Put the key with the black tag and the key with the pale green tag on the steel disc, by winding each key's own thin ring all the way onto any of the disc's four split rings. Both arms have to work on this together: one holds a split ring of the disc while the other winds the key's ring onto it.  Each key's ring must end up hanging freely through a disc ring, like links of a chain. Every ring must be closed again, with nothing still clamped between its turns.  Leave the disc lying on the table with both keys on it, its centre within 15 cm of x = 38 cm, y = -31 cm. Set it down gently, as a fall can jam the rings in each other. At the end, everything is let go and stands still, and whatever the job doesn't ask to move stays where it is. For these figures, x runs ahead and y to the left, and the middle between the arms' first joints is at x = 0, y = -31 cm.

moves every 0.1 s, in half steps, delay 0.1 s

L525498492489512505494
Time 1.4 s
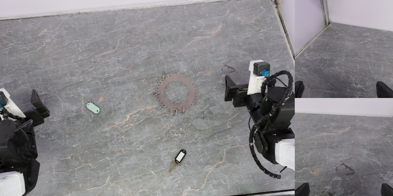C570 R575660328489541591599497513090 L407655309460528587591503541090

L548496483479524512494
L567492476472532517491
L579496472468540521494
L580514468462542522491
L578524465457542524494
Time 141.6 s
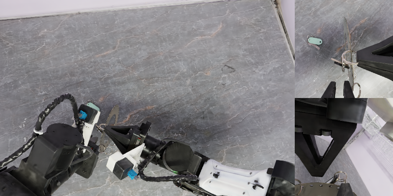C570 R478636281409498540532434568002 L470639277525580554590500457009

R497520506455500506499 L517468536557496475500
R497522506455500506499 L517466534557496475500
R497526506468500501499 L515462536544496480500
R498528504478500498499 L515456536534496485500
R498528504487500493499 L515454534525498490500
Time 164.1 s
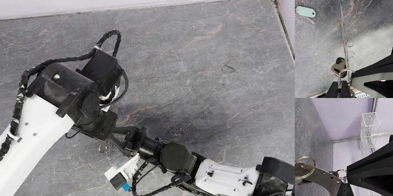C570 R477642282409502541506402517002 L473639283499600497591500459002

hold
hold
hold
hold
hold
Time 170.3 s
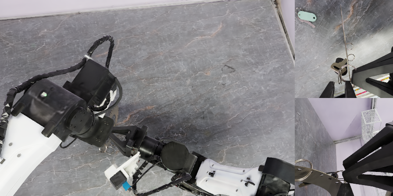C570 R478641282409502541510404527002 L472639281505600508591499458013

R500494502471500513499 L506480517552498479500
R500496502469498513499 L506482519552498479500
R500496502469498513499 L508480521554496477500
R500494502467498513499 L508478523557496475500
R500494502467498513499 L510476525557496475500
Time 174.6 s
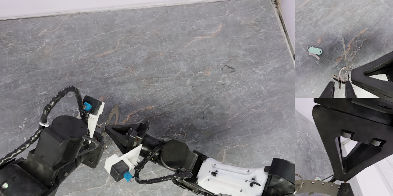C570 R478640283409503541523421557002 L472638283525578557591501459013

L500502500500500500496
hold
hold
L500496500
L500496500
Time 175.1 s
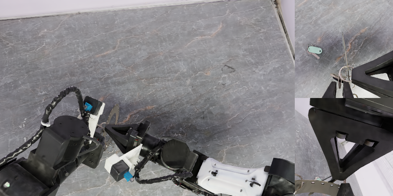C570 R478640283409503541523421556002 L472639283525579556591501458008

L500496500
L500496500
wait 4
L500496500500500500495
L500496500500500500495
hold
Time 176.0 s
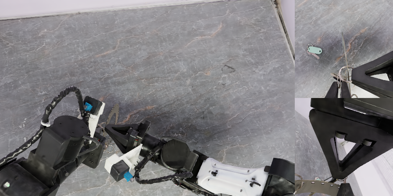C570 R478640283409503541523421556002 L472639283525579556591501458003

hold
hold
L500496500500500500505
hold
hold
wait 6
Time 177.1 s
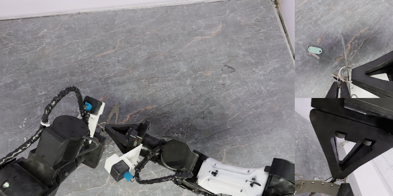C570 R478639283409502541524421556002 L472639283525579556591501458002

hold
R500504500490500503499 L500500500506500497500
R498504500481500506499 L498498500513500495500
R498506498471500509499 L498498500519500492500
R498510500465500513499 L500500502523500490500
R500512502461502512499 L502502504523500490500
R500514502459504512499 L501500506523498492500
R500514502461504512499 L503500506523498492500
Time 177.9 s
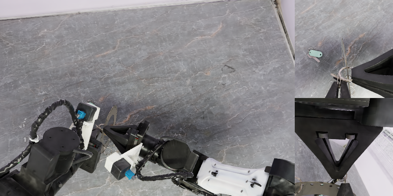C570 R477638282408501539527430566002 L472638281529572563591500459003

R500514504461504512499 L501500506525500492500
R502512504461504512499 L503500508525500490500
R502512504461504512499 L503500508525500490500
R502512504463506510499 L503498510525500490500
R502512504463506510499 L503498510525500492500
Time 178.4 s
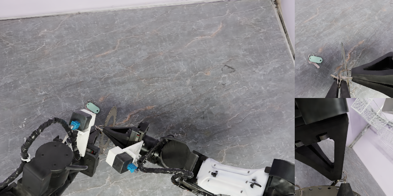C570 R477638281408501539532445577002 L471638281532562572591500459003

R502512504463506510499 L503498510527500493500
R502512504463504510499 L503498510527500493500
R500512504469504509499 L503498510521500494500
R500512502477504506499 L503496510516500498500
R500510502484504502499 L503496510512500499500
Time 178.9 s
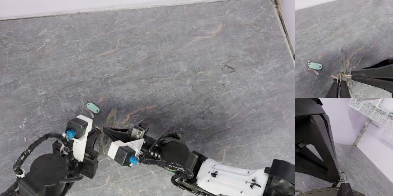C570 R477638281408502539535459584002 L471638281535552578591500459003

R500512502488504501499 L503498508510500499500
R500512502490502501499 L503498508508500499500
R500512500490502499499 L503498506508500499500
R500512500492502499499 L503498506506500499500
R498512498494500497499 L502498504
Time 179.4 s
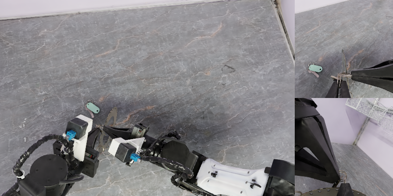C570 R477638282409501541537464585002 L472638282535550579591501459003

R498512496
R498512496
R498512496
R498512496
R498510496
R498510498
R500510498
R500510498
R500510498
R500510498
R500508498
R500508498
R500508498
R500508498
R500508498
R500508498
R500508498
R498508496494500499499 L502498500504500498500
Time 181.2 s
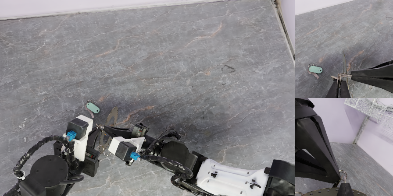C570 R477639282409502541538465586002 L472638282535549580591501459003

R498506496490500503499 L502498500510500497500
R498504496483500506499 L500496502515500493500
R499498494481500510499 L502488502519500492500
R498490496479500514499 L502482504521500492500
R498488496478502516499 L501480506521498492500
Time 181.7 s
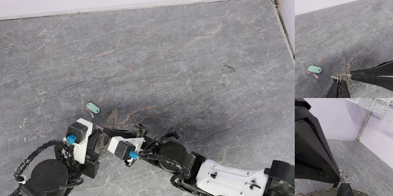C570 R477641281409506541537470588002 L471640281536546581591501459003

R498486496483502514499 L503478506519498494500
R498486496489500513499 L503478506515498495500
R498484496493500511499 L503478506513498495500
R498484496495500510499 L503478506511500495500
R498484496495500510499 L501478506511500495500
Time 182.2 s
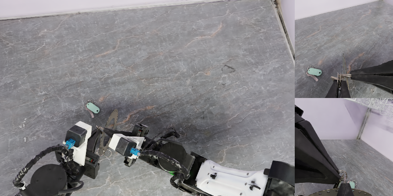C570 R477641281409506542539477589002 L471640281537542583591501459003

R498484496497498510499 L501478506508500497500
R498486496497498508499 L502480504506500497500
R499490494 L502484504
R499494494 L502488504
R499496494 L502490504
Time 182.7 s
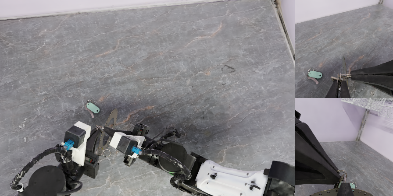C570 R477640281410504542541480589002 L472639282537539584591502459003

R499496494 L502492502
R499498494 L502494502
R497498494 L502494500
R499500494 L502496500
R499500494 L502494500
R499500494 L502496502
R499500494 L502496500
R499500494 L502496500
R499500494 L502496500
R498498496 L502496502
R500498500
R502498502
R502500504
hold
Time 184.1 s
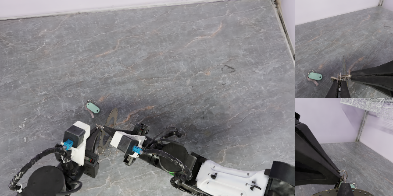C570 R477639282410503543541481589002 L472638282537538585591502459003

hold
hold
hold
L500502500500500500514
L498502498500500500512
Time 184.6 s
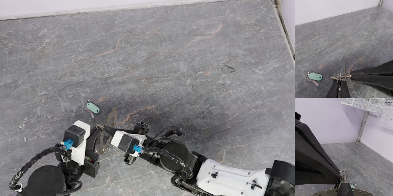C570 R477639281409503541540481590002 L472637282537537585591502459004

R502500504 L498506498498500502508
R508488519504512504499 L493538489489500509500
R511482527505516507499 L489554487485500513500
R511482529505516507499 L489554487485500513500
R510482525503514506499 L491552487485500511500
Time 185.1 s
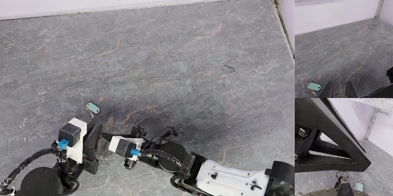C570 R476641278407507535533481592002 L473631284539530587591500459015

R508484521503512506499 L493546487487500511500
R505486515508508503499 L491528487485500509500
R503490510514504499499 L491510487483500508500
R502494504525500492499 L493500489479500510500
R500498502533500487499 L499484494477500510500
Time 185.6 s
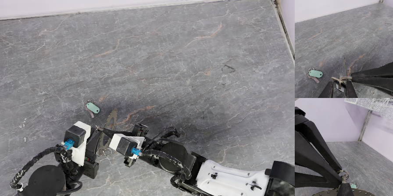C570 R477639281408504540538477590002 L471639281536542583591503459015

R502500502538500484499 L500480498473500509500
R500502502540500482499 L500490498469500511500
R500504502542498480499 L498502496467500513500
R500506502542498480499 L496504496467498513500
R500506502542498480499 L496504496467498511500
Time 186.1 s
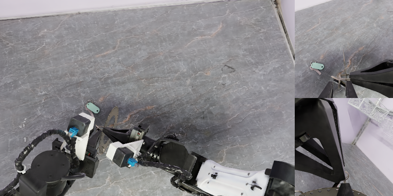C570 R477639281409503541535454582002 L472636281533557575591503458015

R500506500542498480499 L498498498471498509500
R500508500542498480499 L496500500471498509500
R500508500542498480499 L498500500471498509500
R500510500542498480499 L498500502471496509500
R500512500540498478499 L498500500473496509500
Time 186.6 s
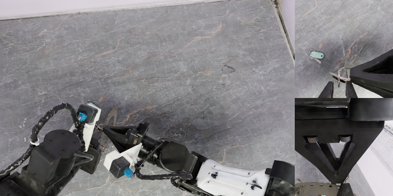C570 R477638282409502542529431566002 L472637281527573563590503457015

R498514500528498483499 L496500500479496506500
R498516500517498488499 L496498498488496503500
R498516498507496493499 L496496498494498499500
R498516498503496494499 L498492502
R498516498 L499488506
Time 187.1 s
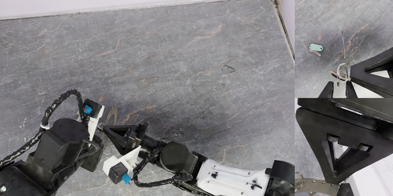C570 R477638282409501542525420555002 L472638281524580555590503457015

R498516498 L499488506
R498516498 L501488506
R498514498 L502494504
R498510498 L502498504
R500504498
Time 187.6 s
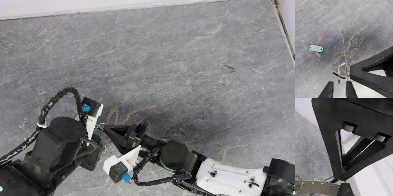C570 R477639282409502541523419555002 L472637281524580555591502458015

hold
hold
hold
hold
hold
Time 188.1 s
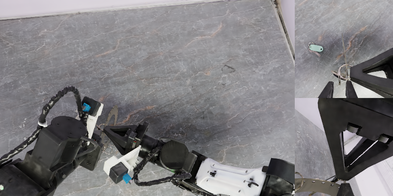C570 R477640282409503541522419555002 L472637281524580555591501458015

hold
hold
hold
hold
hold
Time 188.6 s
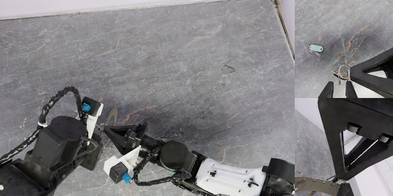C570 R477640282409503541522419555002 L472637281524580555591501458015

hold
hold
hold
hold
hold
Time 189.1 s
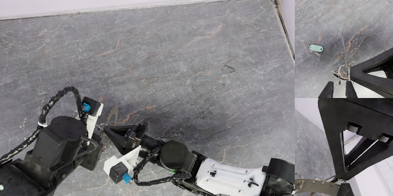C570 R477640282409503541522419555002 L472637281524580555591501458015

hold
hold
hold
hold
hold
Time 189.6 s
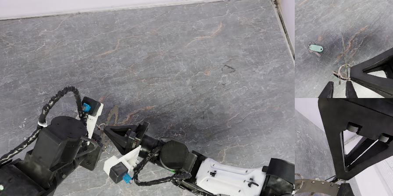C570 R477640282409503541522419555002 L472637281524580555591501458015

hold
hold
hold
hold
hold
hold
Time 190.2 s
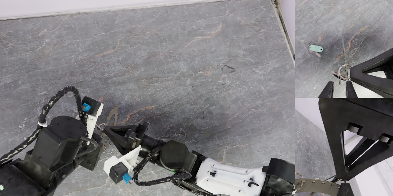C570 R477640282409503541522420555002 L472637281524580555591501458015

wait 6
L502502502
L502504504
L502506504
L502504504
hold
hold
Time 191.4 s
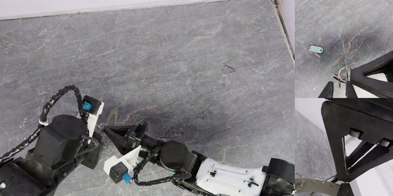C570 R477640282409503541522420555002 L472637282524580556591501458015

hold
hold
hold
hold
hold
L498504498
L498504498
L498504498
L500504498
L500504498
L500502498
L500504498
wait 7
L500500498500500500495
L500500498500500500495
hold
hold
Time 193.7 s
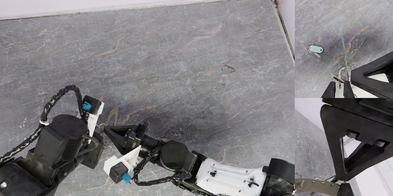C570 R477640282409503541522420555002 L472638282524580555591501459010

hold
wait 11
L500498500500500500495
L500498500500500500495
L500498500500500500495
hold
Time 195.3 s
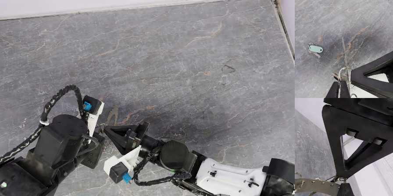C570 R477640282409503541522420555002 L472638282524580555591501458002

hold
hold
L500498500500500500505
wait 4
R498502500491500505499 L500498500506500497500
R498504500481500508499 L500498500513500493500
R498506498473500511499 L500496502519500492500
R498506498469502513499 L502496504521500490500
R498506500464502515499 L503496506525500490500
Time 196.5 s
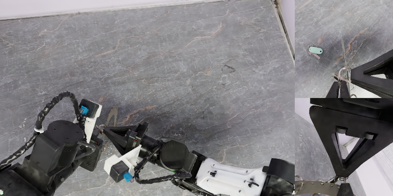C570 R477640281408503539524425561002 L472638281527576559591500458002

R500506504462504516499 L503496508527498491500
R500506504460504516499 L503494510529498491500
R500504504460504516499 L505494511527498491500
R500504504460504518499 L505492511529500489500
R500504504458504518499 L505492511529500489500
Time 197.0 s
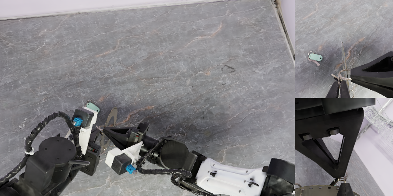C570 R477640281408503539530442576002 L471638281531565569591500459002

R498502504458504518499 L505490511531500489500
R498502502458504518499 L505488511531500491500
R498502502460504516499 L505488511529500491500
R498502502460504516499 L505486511527500491500
R498500500460504516499 L505486511527500493500
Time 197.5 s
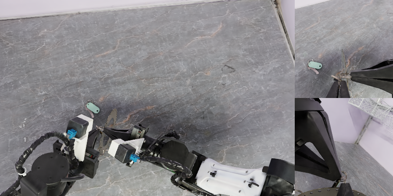C570 R477640281408503539535465587002 L471638281535552578591500459002

R496500498460504516499 L503486510527500493500
R496498498460504516499 L503486508527500493500
R496496496460502518499 L503486508527500493500
R495496493466502517499 L503484508527500491500
R495494491470502515499 L503484510529500491500
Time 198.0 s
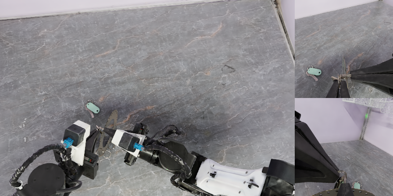C570 R477640281408504540539489591002 L471639281537541583591500459002

R493494489475500514499 L503484508529500491500
R491492487475500514499 L503484508527498491500
R489490485477498514499 L503482508527498491500
R490488483477498514499 L503482506527498491500
R489488485483496512499 L501480506523500492500
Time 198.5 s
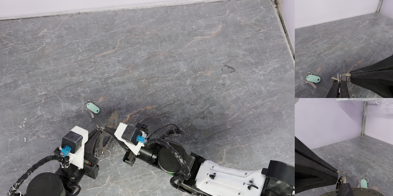C570 R477641281409505542542506590002 L472639281539530587591500459002

R489486485489496509499 L501478506518500496500
R489484485495496508499 L501478506514500497500
R489484485497496506499 L504478504512500497500
R490488483499494506499 L502482504510498497500
R488490483500494504499 L502484504510498497500
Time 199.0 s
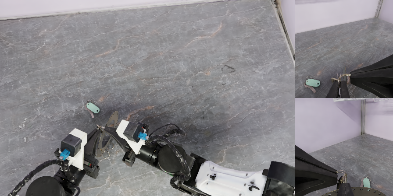C570 R477641281410505543543512589002 L472639282540525588591501459002

R490490483500494504499 L502486504508498499500
R489492485500494504499 L500486504508500499500
R489492485502492502499 L500484504506500497500
R489494485502492502499 L500488504
R489496485502492500499 L504492502
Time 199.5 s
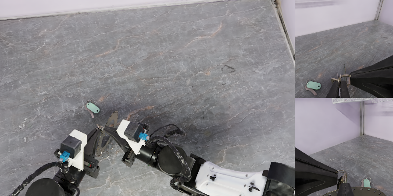C570 R477640281410504544544513589002 L472638282539522589591502459002

R489498485500492500499 L504494502
R491502487500492498499 L502494500
R497504494
R497506494
R497506494 L500504500
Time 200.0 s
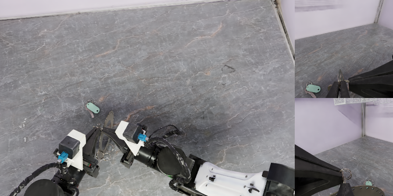C570 R476639280410503543543514589002 L472636282540519590591501459002

R497506494 L500504500
R497506494500494498499 L500504500
R497506494500494498499 L500504500
R497506494500494498499 L500504500
R497506494500494498499 L500504500
